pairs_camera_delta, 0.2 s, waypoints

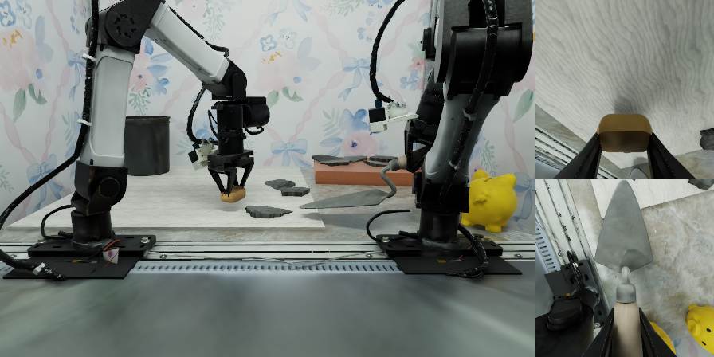R 290 -30 720, -24 92 32, 24 -26 93, 27. L -83 25 844, 1 97 24, 47 -22 86, 51. Camera 275, 0 -97 -23

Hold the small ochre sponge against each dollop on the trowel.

R: rotation rx=-0.3 ry=+0.1 rz=+0.2 grip=-10 | L: position x=+0 y=-1 z=+0 rotation rx=+0.0 ry=-0.4 rz=-0.2 grip=-11
